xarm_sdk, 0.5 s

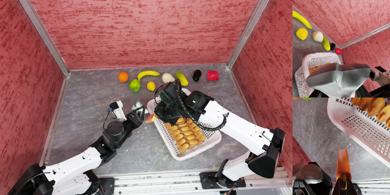R 244 -15 225, 31 40 -86, -54 -67 -51, 5. L 277 63 223, 82 -56 -9, -21 -44 87, 41. Camera -107 44 890, 56 -1 -83, -5 -100 -2
right.set_servo_cartesian([244.2, -15.5, 225.0, -149.5, 0.6, -38.2])
right.set_gripper_position(47)
left.set_servo_cartesian([277.0, 62.9, 223.4, 95.7, -28.7, 53.1])
left.set_gripper_position(384)

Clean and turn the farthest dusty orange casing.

right.set_servo_cartesian([250.7, -2.9, 230.6, -147.9, 0.5, -37.7])
right.set_gripper_position(0)
left.set_servo_cartesian([276.9, 62.9, 223.3, 95.7, -28.7, 53.0])
left.set_gripper_position(286)
